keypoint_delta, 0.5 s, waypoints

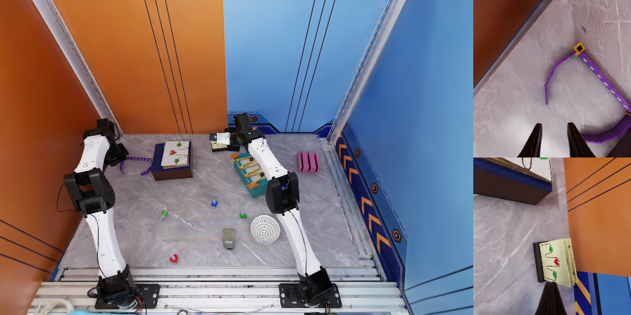R -61 740 738, -58 63 52, 3 -62 78, 0. L -538 788 649, -21 94 26, 75 -2 66, 26. Camera 879, 0 76 65, 100 0 0

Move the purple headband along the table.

R499501498502502500502502500 L492518507500505484508503488
